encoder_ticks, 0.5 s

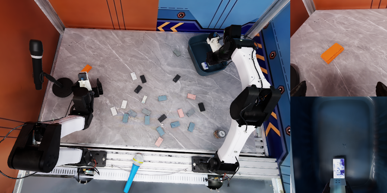R joints -1 132 117 -56 -7 -19, 527 -300 88, 34 11 -94, 32 -95 0, 19. L joints -3 91 20 47 -17 1, 374 331 74, 89 24 -39, 21 -97 -12, 94. Camera 67 18 818, 31 2 -95, 5 -100 0
2031,3546,3374,1411,1967,1831,19,2012,3084,2270,2587,1855,2054,94

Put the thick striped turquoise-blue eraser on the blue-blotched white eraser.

2038,3608,3349,1491,1971,1834,12,2012,3084,2270,2587,1855,2054,94
